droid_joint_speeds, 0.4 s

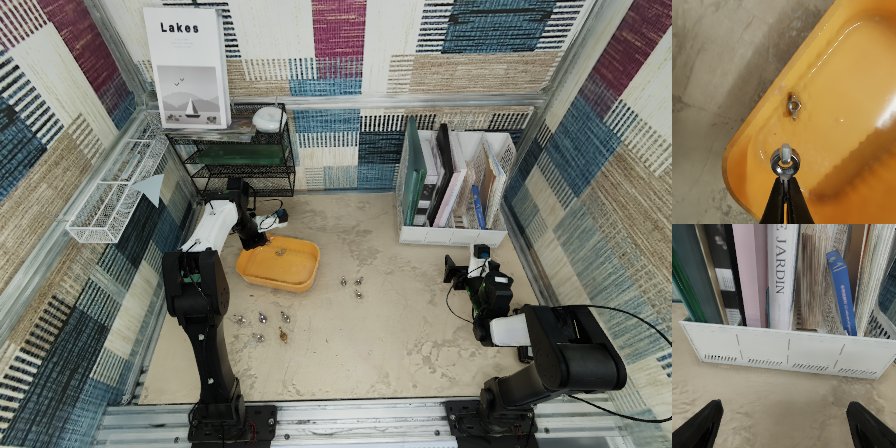R joints -3 87 15 61 -1 -2, 377 -316 110, 97 -2 -22, -1 -100 3, 89. L joints 1 120 105 -62 10 66, 460 279 100, 20 -18 -96, -91 -40 -11, 5. Camera -106 52 891, 62 0 -78, -2 -100 -1

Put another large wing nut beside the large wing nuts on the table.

[0.00, 0.00, 0.00, 0.00, 0.00, 0.00, 0.00, 0.27, -0.70, -0.89, -0.03, 0.09, 0.51, 1.00]
